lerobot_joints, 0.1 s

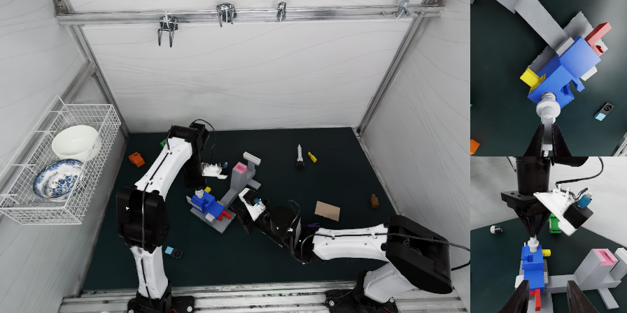R joints 61 88 37 42 17 -3, 257 62 189, 71 69 -16, 71 -70 10, 38. L joints -18 110 104 -84 1 66, 344 198 157, 0 -1 -100, -99 -12 0, 10. Camera -129 82 875, 64 -2 -77, -4 -100 -1
{"right_j1.pos": 60.9, "right_j2.pos": 87.8, "right_j3.pos": 37.4, "right_j4.pos": 41.6, "right_j5.pos": 16.9, "right_j6.pos": -2.9, "right_grip.pos": 43, "left_j1.pos": -17.7, "left_j2.pos": 109.7, "left_j3.pos": 104.0, "left_j4.pos": -83.8, "left_j5.pos": 1.0, "left_j6.pos": 66.3, "left_grip.pos": 12}

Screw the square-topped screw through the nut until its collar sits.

{"right_j1.pos": 60.9, "right_j2.pos": 87.8, "right_j3.pos": 37.4, "right_j4.pos": 41.6, "right_j5.pos": 16.9, "right_j6.pos": -2.9, "right_grip.pos": 44, "left_j1.pos": -18.0, "left_j2.pos": 109.2, "left_j3.pos": 102.4, "left_j4.pos": -82.4, "left_j5.pos": 0.3, "left_j6.pos": 104.9, "left_grip.pos": 0}
